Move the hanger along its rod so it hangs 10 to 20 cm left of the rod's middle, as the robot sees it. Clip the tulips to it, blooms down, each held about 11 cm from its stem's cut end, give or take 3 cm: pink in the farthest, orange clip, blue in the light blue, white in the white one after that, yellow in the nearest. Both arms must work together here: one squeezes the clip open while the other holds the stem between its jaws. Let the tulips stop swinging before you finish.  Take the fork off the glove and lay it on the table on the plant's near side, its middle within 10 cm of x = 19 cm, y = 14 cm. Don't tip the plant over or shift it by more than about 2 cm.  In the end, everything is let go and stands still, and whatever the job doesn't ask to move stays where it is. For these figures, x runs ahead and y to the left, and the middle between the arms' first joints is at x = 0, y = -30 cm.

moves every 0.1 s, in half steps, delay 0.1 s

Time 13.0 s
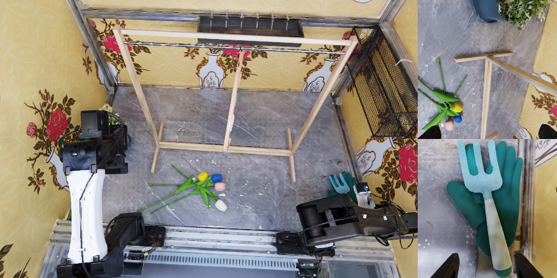C558 R636728316517582555597476506053 L434671347503584555495446584092

R512530507510468475492
R507528512509476483492
R503536508507482492500
R499532508508486495500
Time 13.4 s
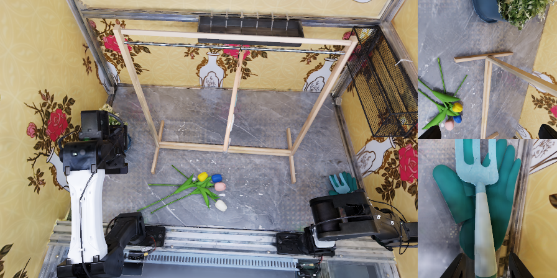C558 R641732316519578560592464517043 L434671347503584555495446584092

R497528508506488498500
R493526508506492500500
R489528509504494504500
R487530509504496506500
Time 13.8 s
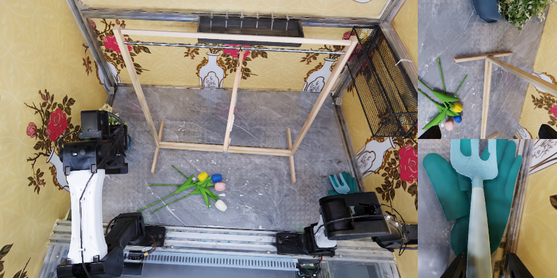C558 R643735316520576561589460520043 L434671347503584555495446584092

R487530509504496506500
R485528509504496506500
R481522509504496506500
R479516509505496508500
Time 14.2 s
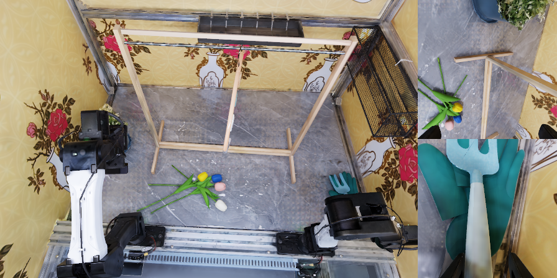C558 R644737316521576561589459520043 L434671347503584555495446584092

R478514507505496508460
R478514507505496508460
R478514507505496508476
R478510507505496508476
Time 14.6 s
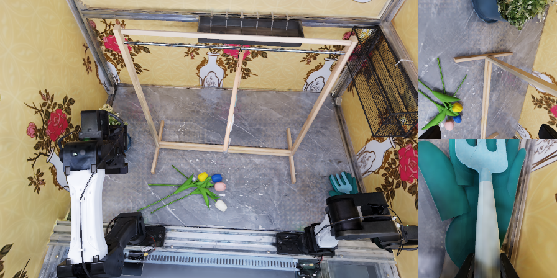C558 R644738316521576561589459521024 L434671347503584555495445584092

R482506507504498506476
R484504505504498506490
R486504505502498506490
R488504503500498506490
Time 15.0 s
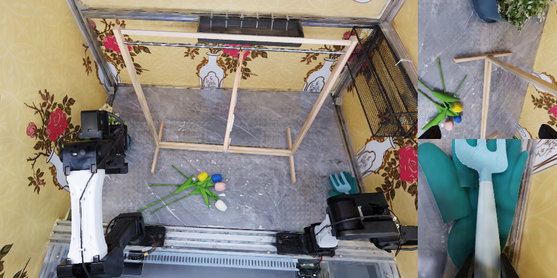C558 R644738316520575563589459521024 L434671347503584555495445584092

R488504501500500506490
R490504501500500506490
R490504501
R490504501
R490504501
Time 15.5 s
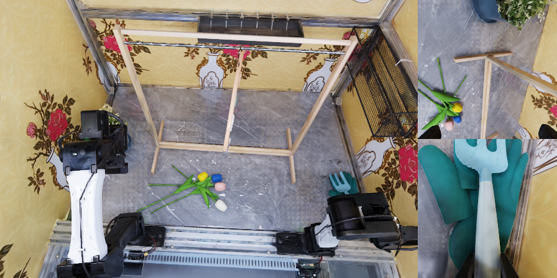C558 R643738317520575563589459521024 L434671347503584555495445584092

R492504501
R492504499
R492504499
R494504498
R494504498
R496504498
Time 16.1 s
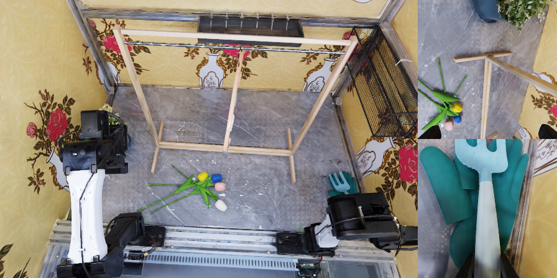C558 R643738317519575564589460521024 L434671347503584555495445584092

R496504498
R496502498
R496502498
R498502498
R498502498
R498502498
R498502498
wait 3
R494464500
R492424501498498502490
R469416510496490502490
R465418522498482496490
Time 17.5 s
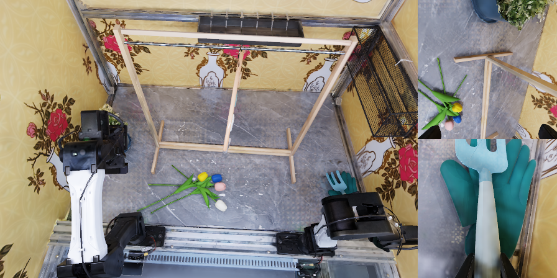C558 R636733317511577562592469522024 L434671347503584555495445584092

R458430531499476492490
R481450523499482488490
R487452523501482484490
R488452529501480482490
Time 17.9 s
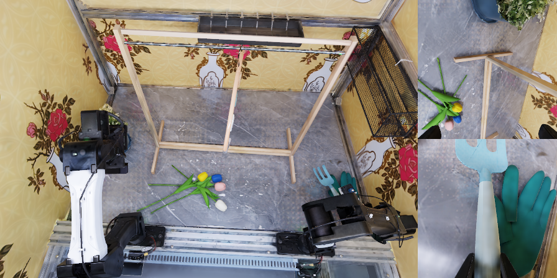C558 R625729320498579561592478532024 L434671347503584555495445584092

R476446536503474482490
R494450530505480480490
R492452533507484482490
R484452537507482484490
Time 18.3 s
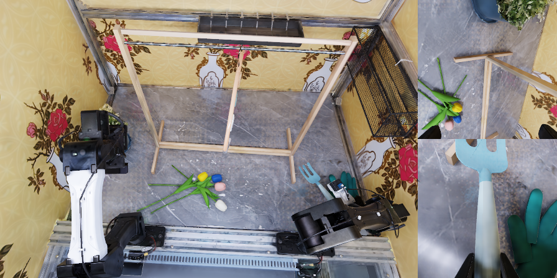C558 R614725323486581557587483546024 L434671347503584555495445584092

R473448544507478484490
R490452539509486483490
R488456537509490485490
R480458539509488487490
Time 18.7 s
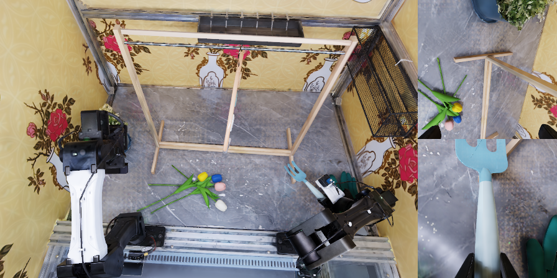C558 R604723326476581553581487557024 L434671347503584555495445584092

R465456546511482487490
R487458545515490485490
R485460543515492487490
R477464546517492489490
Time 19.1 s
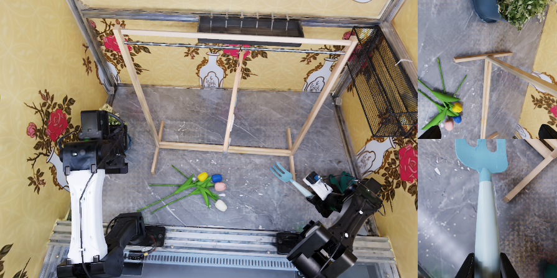C558 R593721327467583546574493567024 L434671347503584555495445584092

R457464549517486491490
R475464548521494491490
R473470550522496495490
R465474552522496497490
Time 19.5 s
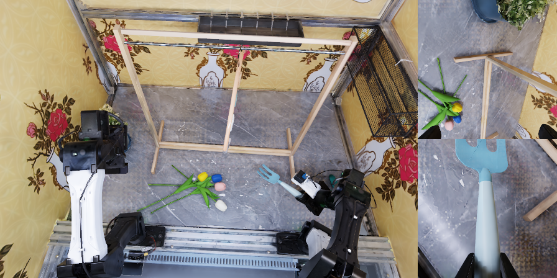C558 R583720327461583539567496575024 L434671347503584555495445584092

R443476554522488499490
R464470558526496496490
R462466569530500500490
R453464573532498502490
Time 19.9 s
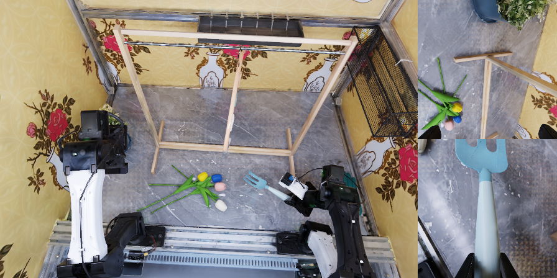C558 R572721324455585529559504581024 L434671347503584555495445584092

R431464575532490506490
R447460578535496508490
R441456584535500512490
R429456585537498514490
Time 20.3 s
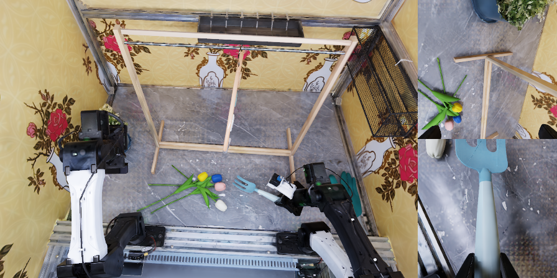C558 R563723324453586521552507585024 L434671347503584555495445584092

R407454582537490518490
R423452581539496520490
R417448585541498521490
R405444586543494521490
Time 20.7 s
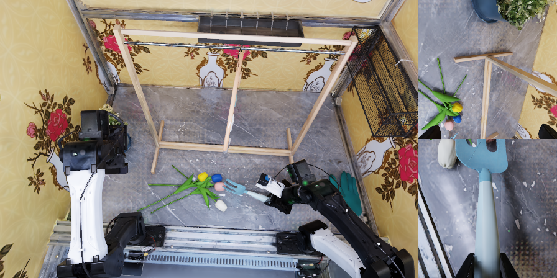C558 R554725324451586515545510589024 L434671347503584555495445584092

R385440584544488525490
R403436586544494527490
R396428593548496529490
R416420590548500529490
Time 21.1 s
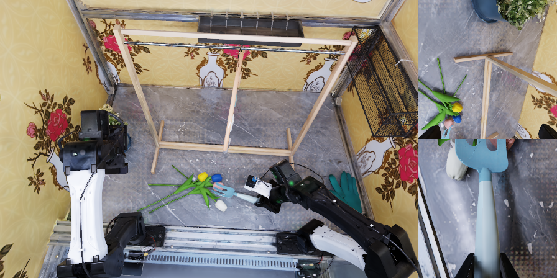C558 R545728325452587511538509592024 L434671347503584555495445584092

R395420587548496529490
R411420584546500531490
R391420583546494531490
R409420580544498531490
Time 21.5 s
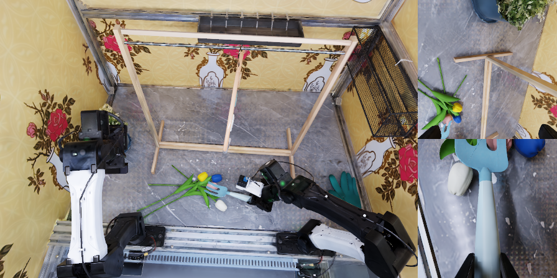C558 R539728326452587512534506594024 L434671347503584555495445584092

R415418578542498531490
R401418575542496533490
R406418572540496533490
R382418574542492533490
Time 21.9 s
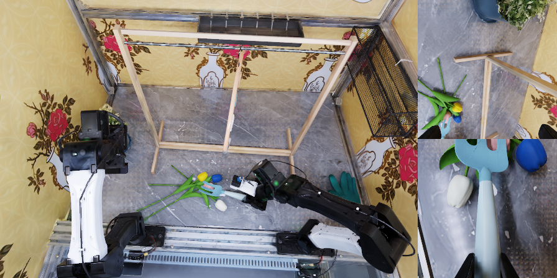C558 R533729327452587513531502595024 L434671347503584555495445584092

R402418570540496535490
R382418572542492535490
R400416569538496536490
R406416566536498536490
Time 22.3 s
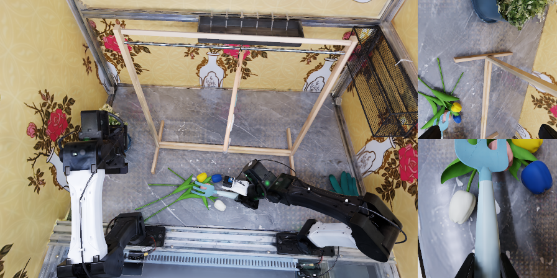C558 R525729329452587514525498597024 L434671347503584555495445584092

R392414567538496538490
R398414565538496538490
R404412564536498538490
R390408567537496540490
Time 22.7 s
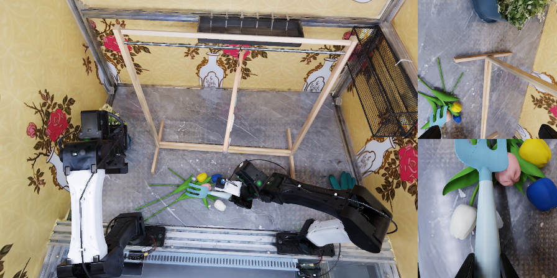C558 R522730329453587515522496597024 L434671347503584555495445584092

R394408567537496540490
R400408565535496542490
R388410563537494542490
R394410561535496540490
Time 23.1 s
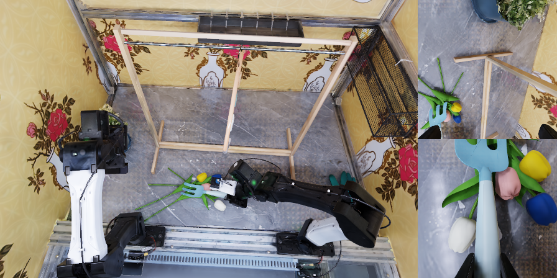C558 R517730330453587515520493598024 L434671347503584555495445584092

R400410559535496540490
R412406560533498542490
R388408561535494542490
R390408559535494542490
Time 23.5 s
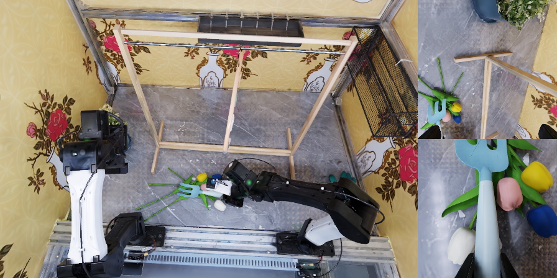C558 R514730331453587516518492598024 L434671347503584555495445584092

R395408557535494542490
R385408557535492542490
R391408557535494542490
R395408557533494542490
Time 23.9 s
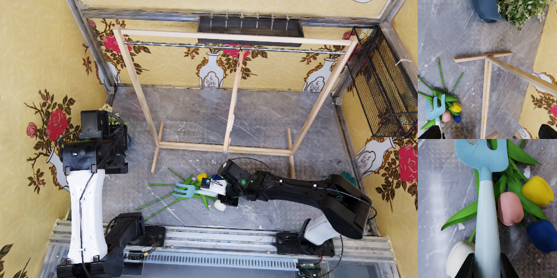C558 R508731332453587516515490598024 L434671347503584555495445584092

R383408556535490542490
R389408555533492542490
R395408555533492542490
R411406552531494542490
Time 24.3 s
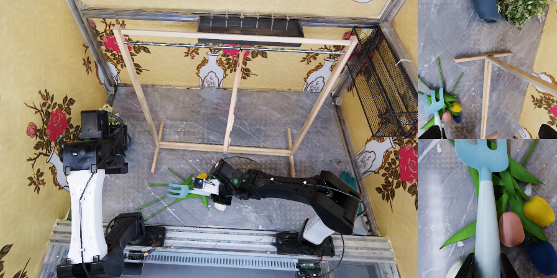C558 R503731333452586516512488599024 L434671347503584555495445584092

R387408553535492542490
R387408553533492542490
R395408551531492542490
R383406552533490542490
